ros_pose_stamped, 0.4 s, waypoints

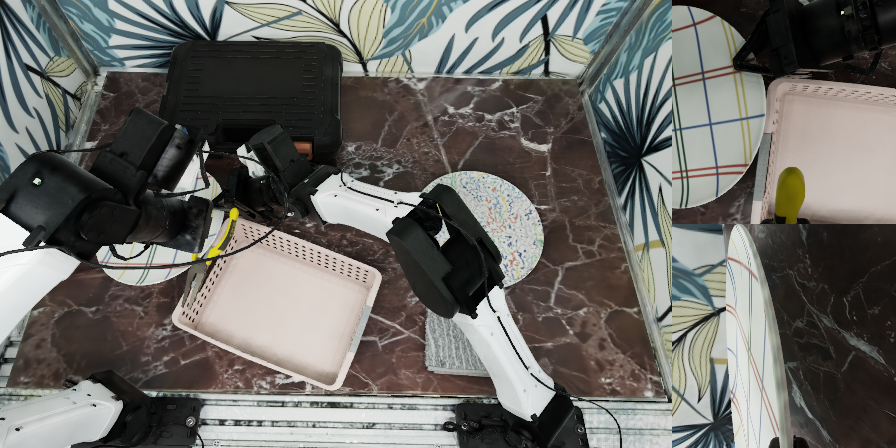R 360 209 76, 3 87 -50, 1 -50 -87, 4. L 241 188 245, 38 -8 -92, -22 -98 -1, 11. Camera -27 -10 800, 44 0 -90, 2 -100 0
right_pose: {position: {x: 0.3603, y: 0.2088, z: 0.0757}, orientation: {x: -0.866, y: 0.003, z: -0.018, w: 0.500}}
right_gripper: {position: 0.0043}
left_pose: {position: {x: 0.2411, y: 0.1879, z: 0.2453}, orientation: {x: 0.973, y: -0.110, z: 0.200, w: 0.019}}
left_gripper: {position: 0.0111}

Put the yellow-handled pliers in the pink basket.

right_pose: {position: {x: 0.3801, y: 0.2172, z: 0.0509}, orientation: {x: -0.852, y: 0.017, z: -0.084, w: 0.517}}
right_gripper: {position: 0.0000}
left_pose: {position: {x: 0.2410, y: 0.1876, z: 0.2453}, orientation: {x: 0.973, y: -0.110, z: 0.200, w: 0.020}}
left_gripper: {position: 0.0000}
